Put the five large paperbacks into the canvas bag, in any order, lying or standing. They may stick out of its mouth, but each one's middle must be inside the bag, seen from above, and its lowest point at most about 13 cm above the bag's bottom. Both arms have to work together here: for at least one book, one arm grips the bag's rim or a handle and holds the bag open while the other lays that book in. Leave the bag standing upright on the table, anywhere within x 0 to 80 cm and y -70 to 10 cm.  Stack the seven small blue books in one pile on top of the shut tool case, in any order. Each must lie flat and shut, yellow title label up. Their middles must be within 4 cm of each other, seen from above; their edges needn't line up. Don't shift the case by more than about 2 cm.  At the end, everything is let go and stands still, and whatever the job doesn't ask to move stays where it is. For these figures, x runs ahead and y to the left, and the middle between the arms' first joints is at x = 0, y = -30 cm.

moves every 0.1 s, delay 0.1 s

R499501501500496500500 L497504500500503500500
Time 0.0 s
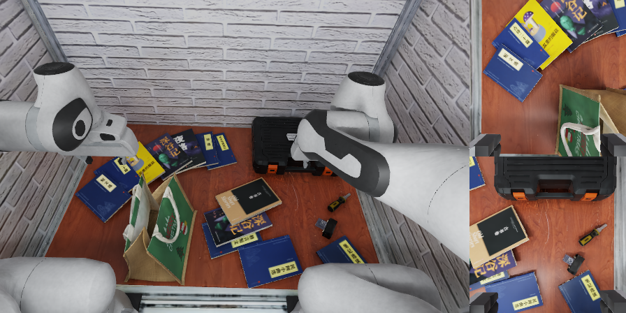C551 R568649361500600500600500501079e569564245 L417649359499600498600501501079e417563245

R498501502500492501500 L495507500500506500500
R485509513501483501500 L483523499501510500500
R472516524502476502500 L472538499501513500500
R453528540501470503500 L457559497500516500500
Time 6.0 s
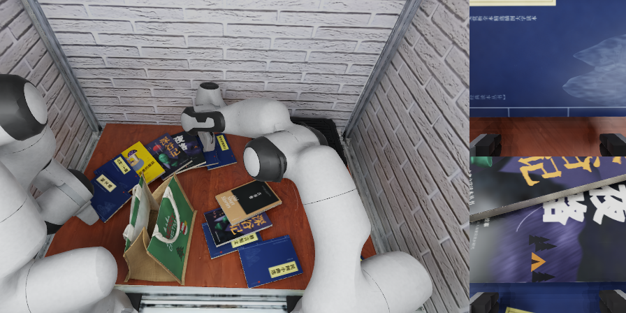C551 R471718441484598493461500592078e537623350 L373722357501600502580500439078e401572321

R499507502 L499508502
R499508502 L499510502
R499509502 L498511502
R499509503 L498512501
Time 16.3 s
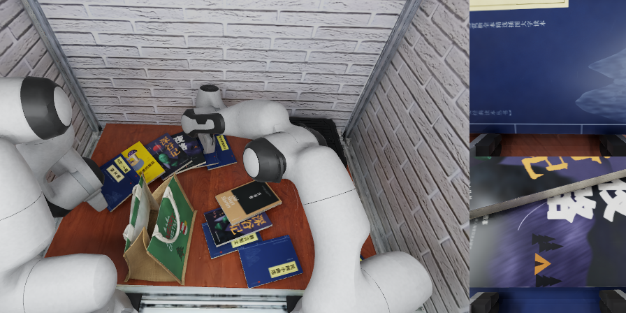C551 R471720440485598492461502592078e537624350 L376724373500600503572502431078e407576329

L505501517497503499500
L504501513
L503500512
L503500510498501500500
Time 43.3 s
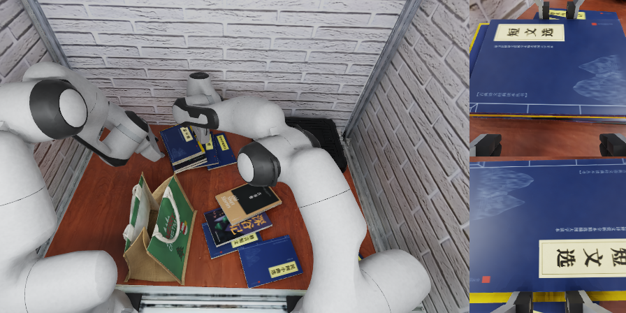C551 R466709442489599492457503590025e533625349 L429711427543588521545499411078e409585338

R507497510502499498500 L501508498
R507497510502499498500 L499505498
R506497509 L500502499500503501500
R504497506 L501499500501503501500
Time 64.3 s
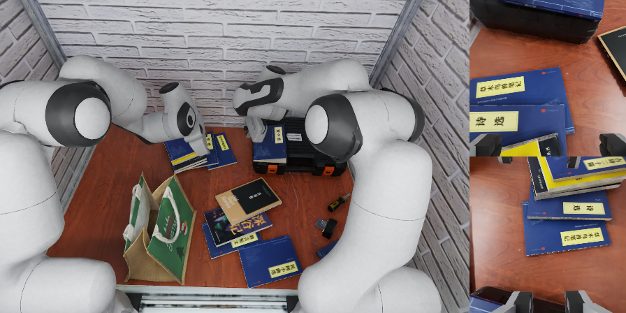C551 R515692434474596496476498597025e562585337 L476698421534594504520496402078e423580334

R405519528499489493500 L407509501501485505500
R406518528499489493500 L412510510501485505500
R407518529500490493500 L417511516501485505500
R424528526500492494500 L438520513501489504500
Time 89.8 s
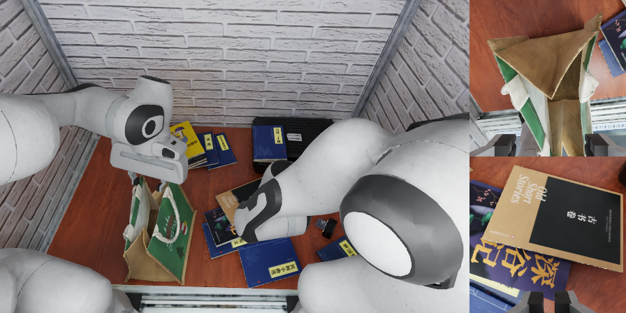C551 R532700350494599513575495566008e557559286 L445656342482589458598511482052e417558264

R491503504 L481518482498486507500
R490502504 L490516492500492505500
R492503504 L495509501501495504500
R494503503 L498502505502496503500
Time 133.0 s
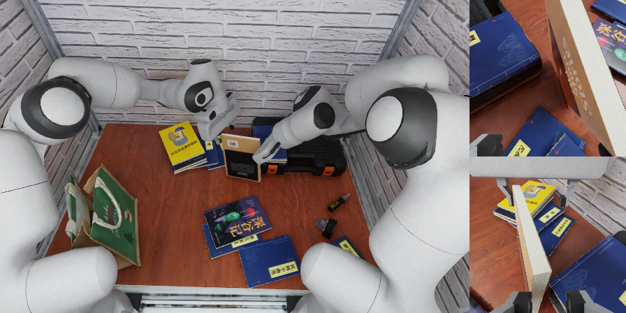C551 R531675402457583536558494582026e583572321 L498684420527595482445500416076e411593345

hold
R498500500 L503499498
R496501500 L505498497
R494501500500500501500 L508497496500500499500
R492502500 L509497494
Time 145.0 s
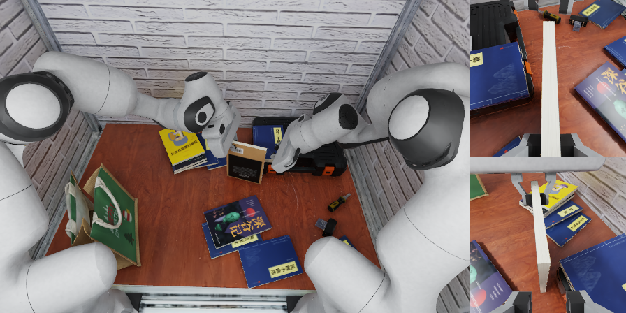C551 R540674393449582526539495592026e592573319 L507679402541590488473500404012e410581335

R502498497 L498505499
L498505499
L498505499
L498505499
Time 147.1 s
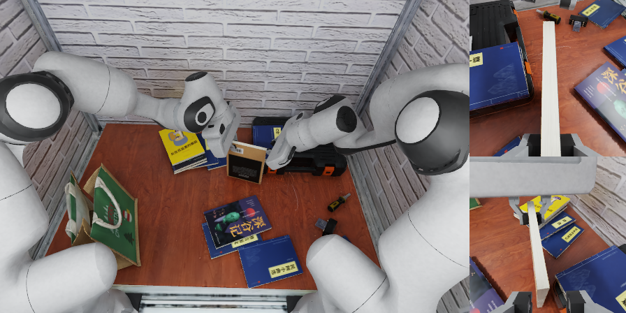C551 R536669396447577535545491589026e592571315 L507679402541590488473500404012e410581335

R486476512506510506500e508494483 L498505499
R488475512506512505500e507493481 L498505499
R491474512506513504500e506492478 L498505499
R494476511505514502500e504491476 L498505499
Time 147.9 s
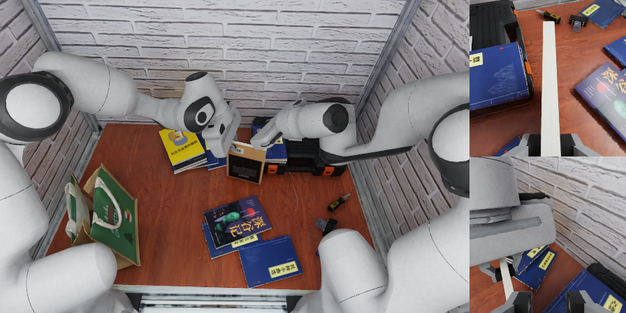C551 R529653405453567558568486572026e597567304 L507679402541590488473500404012e410581335

R513499496495516493500e491487469 L498505499
R516507489492515492500e487487470 L498505499
R518514486490514491500e483487472 L498505499
R519520482488513491500e480488475 L498505499
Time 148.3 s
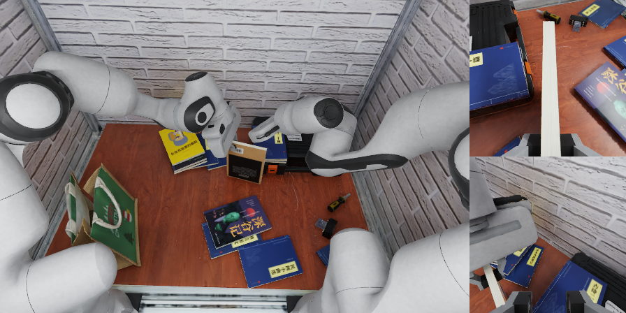C551 R533651405467571562579486560026e597565295 L507679402541590488473500404012e410581335

R520525478487513490500e477488477 L498505499
R521530474485512490500e476489479 L498505499
R521533471484511490500e475490481 L498505499
R521536467483509491500e475491484 L498505499
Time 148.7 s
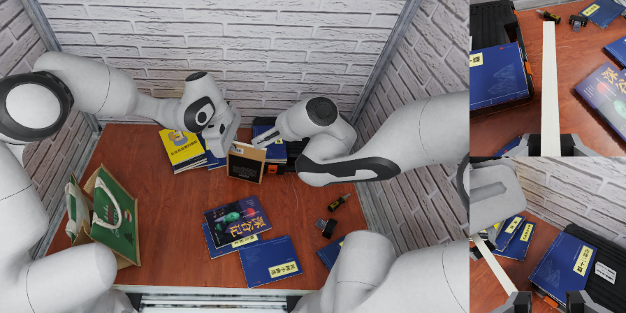C551 R539658398482583553585486551026e594562287 L507679402541590488473500404012e410581335

R520538464482508492500e475492486 L498505499
R520538461481508493500e476493488 L498505499
R518538460481507494500e477494490 L498505499
R517536460482506495500e477495492 L498505499
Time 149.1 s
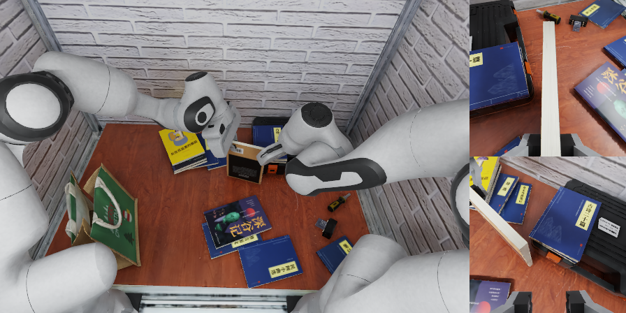C551 R546669386493593535588489546026e588560282 L507679402541590488473500404012e410581335

R515534460483505496500e479496494 L498505499
R514531462484505497500e480496496 L498505499
R512528464485505497500e481497498 L498505499
R509524468487504498500e483497499 L498505499
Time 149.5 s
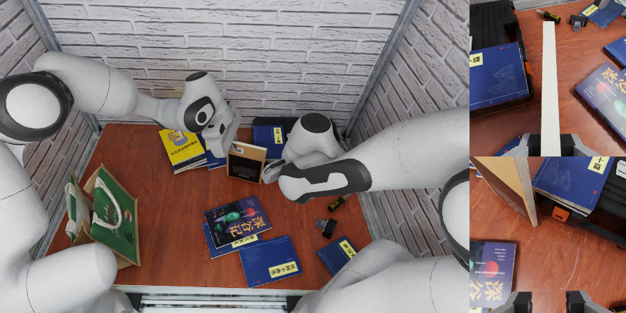C551 R551680371498599515590495543026e583559278 L507679402541590488473500404012e410581335

R507520473489503498500e485498501 L498505499
R506516479492503499500e487498502 L498505499
R504512486494502499500e490499503 L498505499
R503508494496502499500e492499504 L498505499
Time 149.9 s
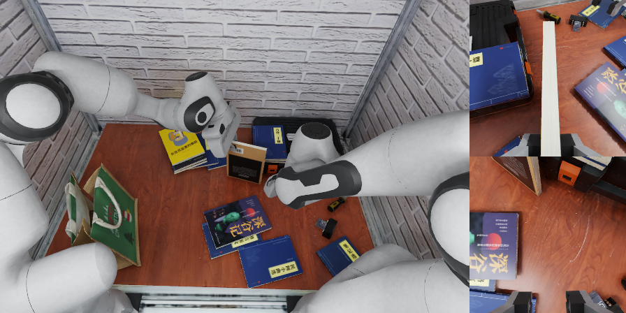C551 R553686361500600502592500540026e580558277 L507679402541590488473500404012e410581335

R501504500e494499505 L498505499
R500502505 L498505499
R500500507 L498505499
R500500508 L498505499
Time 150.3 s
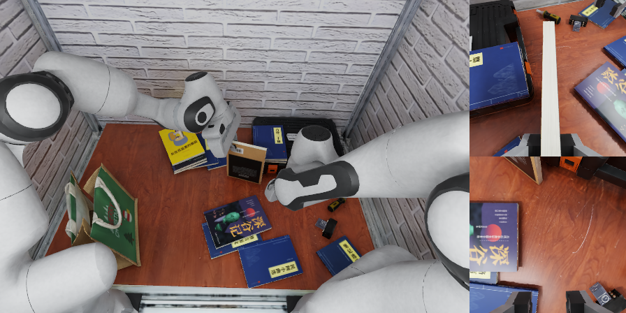C551 R554687358500600499592501539026e579558276 L507679402541590488473500404012e410581335

R500500508 L498505499
R499500508 L498505499
R499500508 L498505499
R499500508 L498505499
R500500506 L498505499
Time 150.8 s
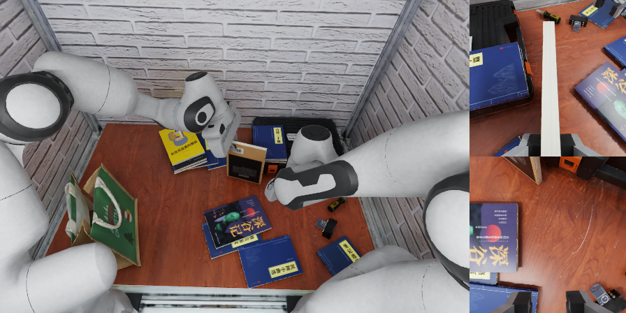C551 R554687359500600499592500539026e578558277 L507679402541590488473500404012e410581335

R500501504 L498505499
R500501502 L498505499
L498505499
L498505499
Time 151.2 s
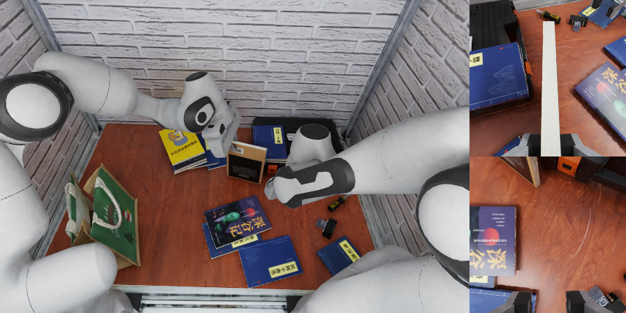C551 R554688360501600499592500539026e578558278 L507679402541590488473500404012e410581335

L498505499
L498505499
L498505499
L498505499
L498505499
L498505499
L498505499
L498505499
L498505499
L498505499
L498505499
L498505499
L498505499
L498500499
L498496499
L498489499
L498482499
L499468499
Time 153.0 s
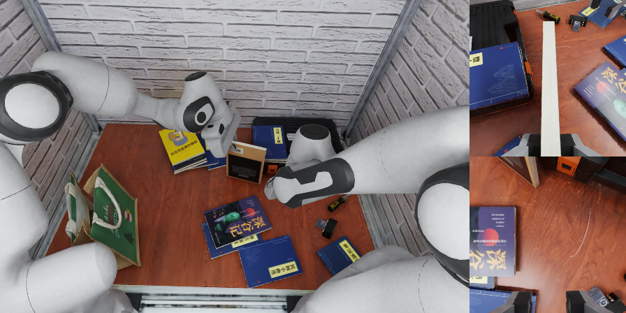C551 R554688360501600499592500539026e577558278 L507679403541590488472500404012e409581334

L500456498
L497454497492492500490
L493455497485482500490
L490465498477472500490
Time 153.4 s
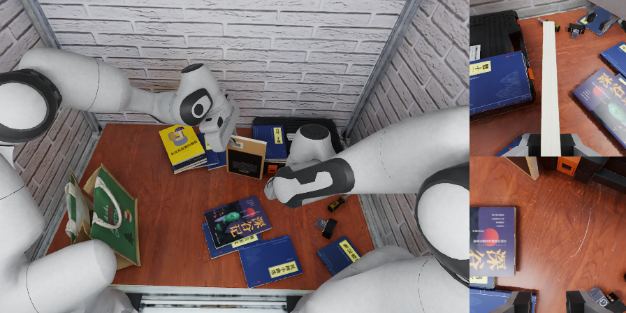C551 R554688360501600499592500539026e577558278 L506670403543589488475499403012e407579332

L489475498473466499490
L490481498470464498490
L491484498469463497490
L493486498468463498490e501493492
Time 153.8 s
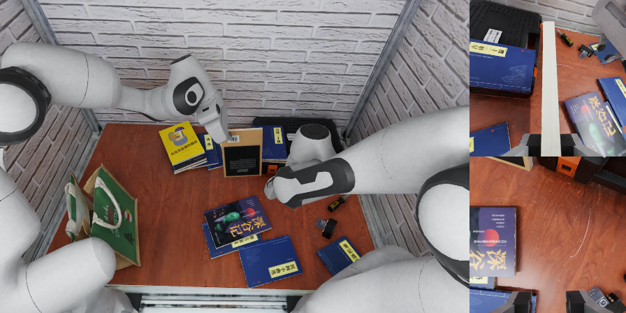C551 R554687361501600500592500539026e578558278 L502666403548586483503478402012e406576328

L495487497467463499490e503493492
L496488497467464500490
L498487497466465501490
L498486497466466501490
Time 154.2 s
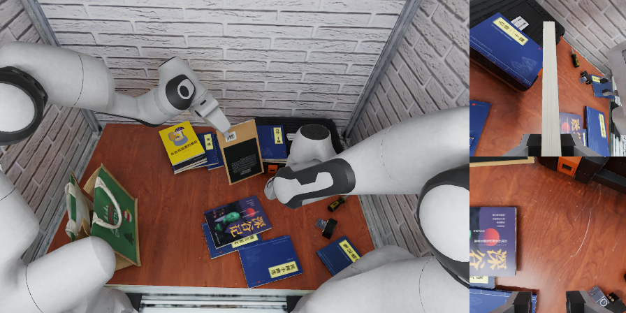C551 R554687360500600500592500539026e578558278 L499665403559577477540446426012e404576328

L498486497466466501490
L499486498465467500490
L499487498464467500490
L501488498463468501490
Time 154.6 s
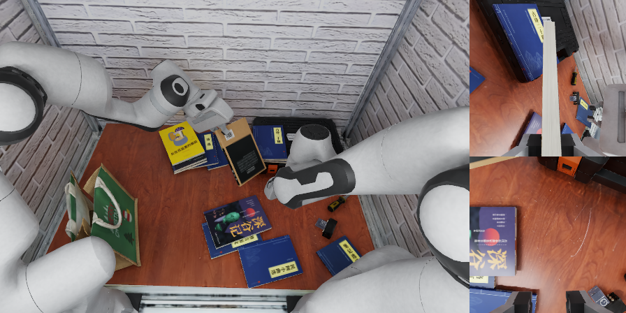C551 R554687360500600499592500539026e578558278 L498664404568569475561428466012e404576327

L502489498462469501490
L503488498462469500490
L504488498462470500490
L506489499462470500490
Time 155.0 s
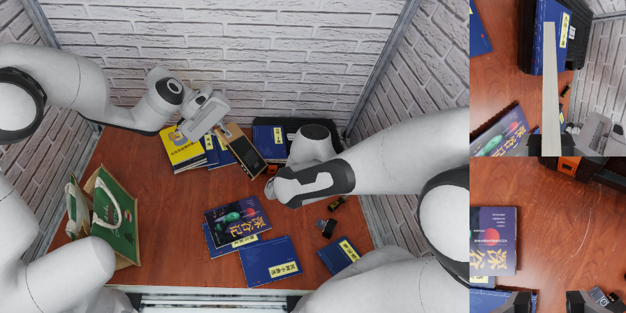C551 R554687360500600499592500539026e578558278 L497664404575562475565425509012e403576328

L506489499461471499490e510493494
L507489498472480499490
L507488497483489499490
L508486497491496499490
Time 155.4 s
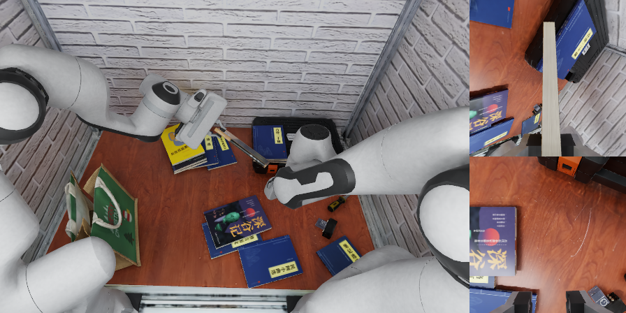C551 R554687360500600499592500539026e578558278 L496665405582553478555437554012e404576328

L508485497495499499490
L507485497496500498490
L507486497497500498490
L506487498
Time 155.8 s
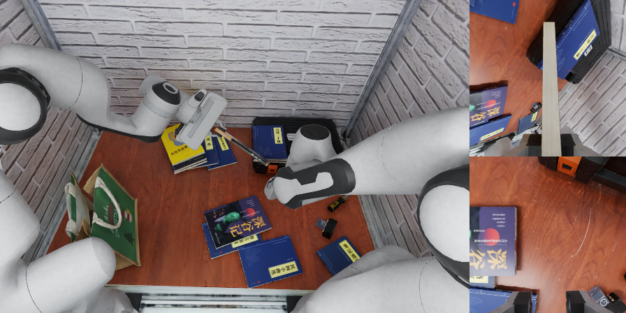C551 R554687360500600499592500539026e578558278 L497664405582552478554439558012e404576327

L505490500
L503494501
L501498502
L500501502
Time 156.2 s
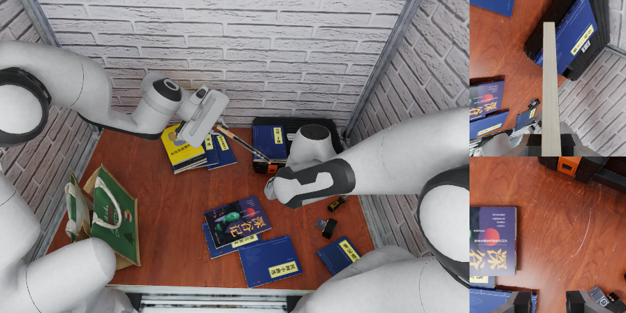C551 R554687360500600499592500539026e578558278 L499661404583552477554440559012e406574325

L499503502
L500502501
L501502501
L502501501
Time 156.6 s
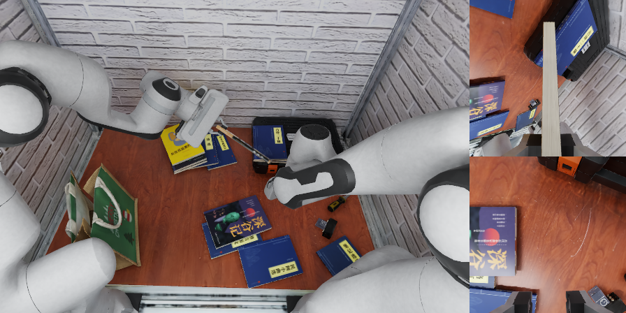C551 R554687360500600499592500539026e578558278 L498661404583552477554440559012e407574325

L502501501
L502501501
L502501501
L502501501
L502501501
L501501501
hold
L502501502489492499490
L503502503477484500490
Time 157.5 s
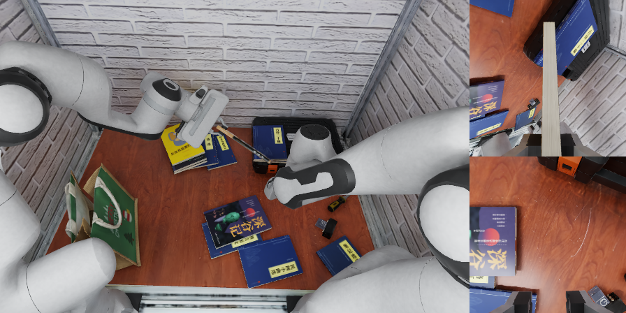C551 R554687360500600499592500539026e578558278 L498661404583551477553440560012e406574326

L504503503468477500490
L503505504463474501490
L503507504462473502490
L503510503461473502490
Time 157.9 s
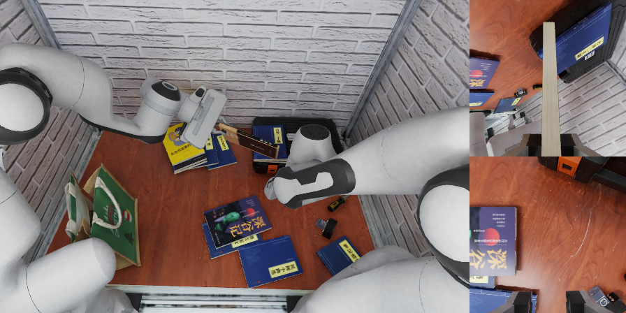C551 R554687360500600499592500539026e578558278 L500660406589542481536462585012e405576328

L504512502460474502490
L505514501460475502490
L505515501459475501490
L505515501459475501490
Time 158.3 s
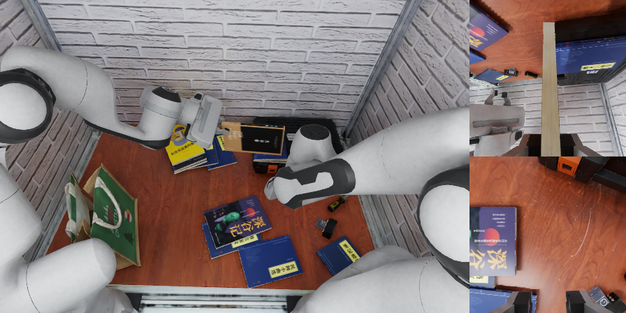C551 R554687360500600499592500539026e578558278 L502662407593533488512501599012e405577329

L505516501459476501490e508500502
L505516501459476500490
L506517500459477499490
L507518500459477498490
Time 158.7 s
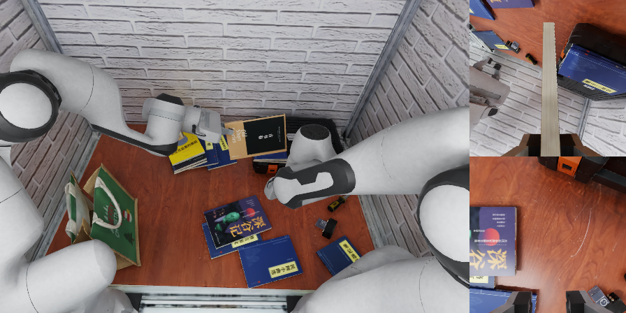C551 R554687360500600499592500539026e578558278 L505665409596527498490543590012e406578331

L507519499459478497490
L507519500458478497490
L508519499459479497490
L508518499460480496490
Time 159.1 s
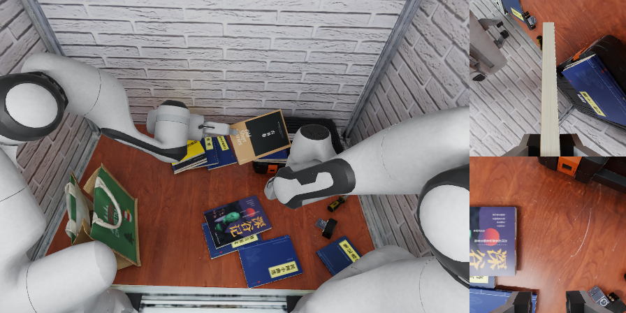C551 R554687360500600499592500539026e578558278 L508669410597523510476577559012e407581334

L509516498465482496490
L509515498468483496490
L509514498471485496490
L510513499472486495490
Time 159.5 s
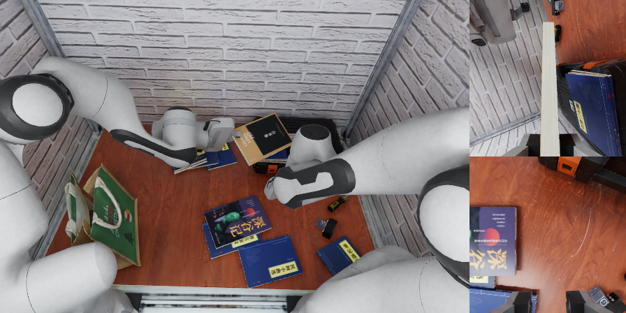C551 R554687360500600500592500539026e578558278 L511673410596521519475594523012e408583336

L510512500474486495490
L510512501476487496490e505508508
L508510501481490497490e505506506
L506507500485493499490
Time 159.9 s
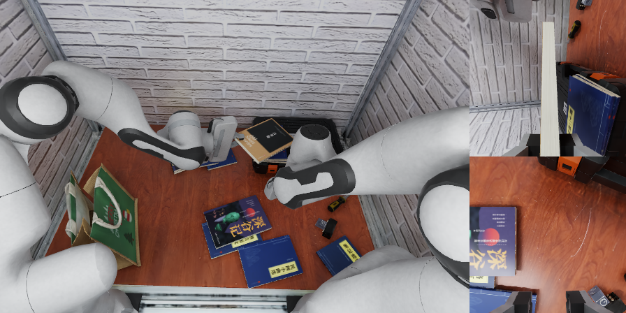C551 R554687360501600499592500539026e578558278 L515676410594520527481598494012e408586339

L502505501491495501490
L499503501495497502490
L498502501498498503490
L498502500499499503490
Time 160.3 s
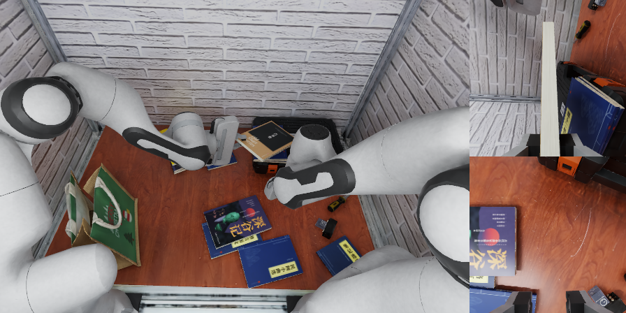C551 R554687360501600499592500539026e578558278 L516677410594520529484598485012e409587340

L498502500499499503490
L498502500499499503490
L498501499
hold
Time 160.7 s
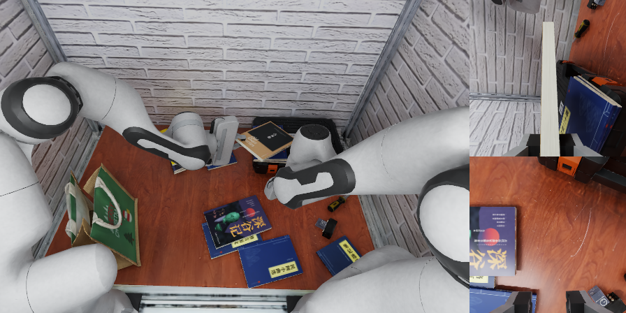C551 R554687360501600499592500539026e578558278 L516678410593521530483597484012e409587340

hold
hold
L500498499
L499498500
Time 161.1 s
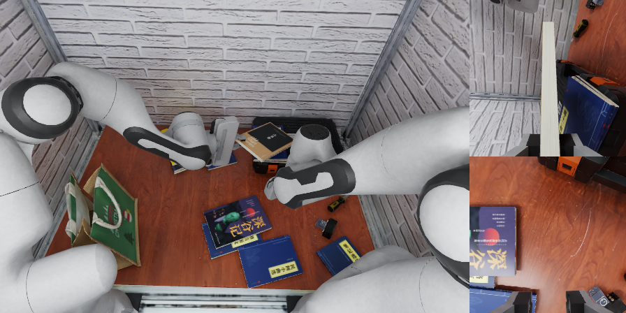C551 R554687360501600499592500539026e578558278 L516679410593522530482597483012e409588340

L499504499501501499490
L498510499503501498490
L498520498505501495490
L497529497507501493490
L498528497506500493490
L499529496505500493490
L500526497505500493490
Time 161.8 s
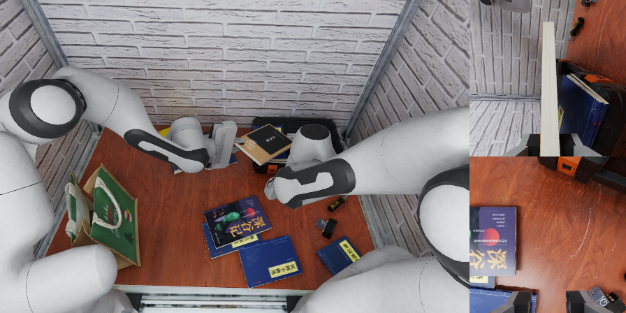C551 R554687360501600499592500539026e578558278 L515684410593519530484598487012e408591343

L500521498506500493490
L501517499506500493490
L501515500505500494490
L501513501504500495490
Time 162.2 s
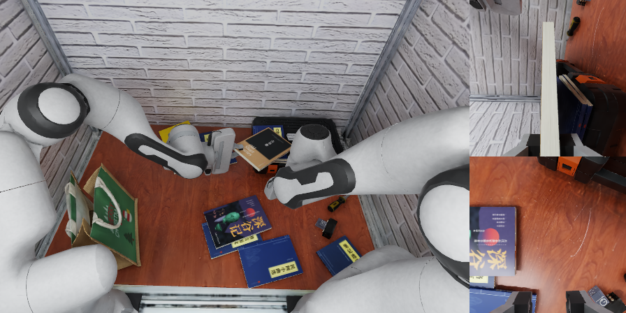C551 R554687360501600499592500539026e578558278 L514689409594515531488599490012e407596345

L502510501504500496490
L502509501504500496490
L502509501504500496490
L502510501504500496490
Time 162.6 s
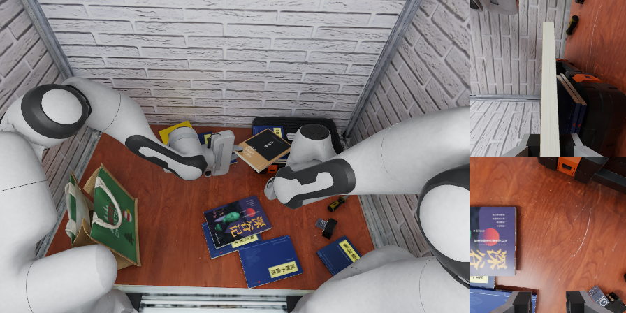C551 R554687360501600499592500539026e578558278 L514691409594513531489599491012e406598347

L502511500504500496490
L502510500503501496540
L502508500503501496540
L502506500503501496540
